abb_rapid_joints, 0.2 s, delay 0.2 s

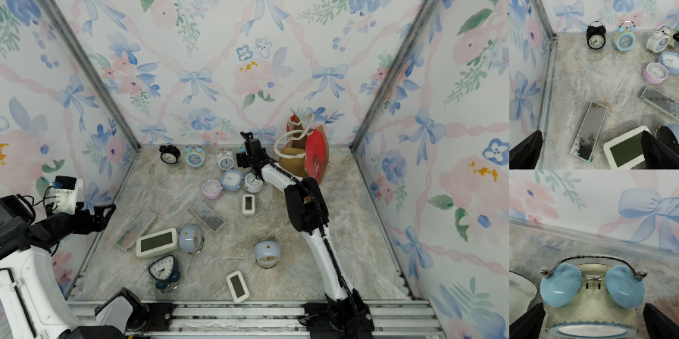R joints 27 147 120 -7 9 6, 625 -24 72, 80 22 -56, 26 -96 1, 91. L joints 47 55 59 -54 39 36, 243 409 261, 80 -6 -60, -7 -100 0, 92. Camera -46 -48 796, 63 0 -78, 0 -100 0
T_ROB_R: MoveAbsJ [26.8,146.7,119.6,-6.8,9.5,6.0], vmax, fine, tool0;
T_ROB_R: g_MoveTo 91.0;
T_ROB_L: MoveAbsJ [47.0,55.2,59.3,-53.8,39.1,36.1], vmax, fine, tool0;
T_ROB_L: g_MoveTo 91.5;

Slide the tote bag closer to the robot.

T_ROB_R: MoveAbsJ [27.0,136.0,116.0,-4.8,9.6,6.1], vmax, fine, tool0;
T_ROB_R: g_MoveTo 91.8;
T_ROB_L: g_MoveTo 91.8;
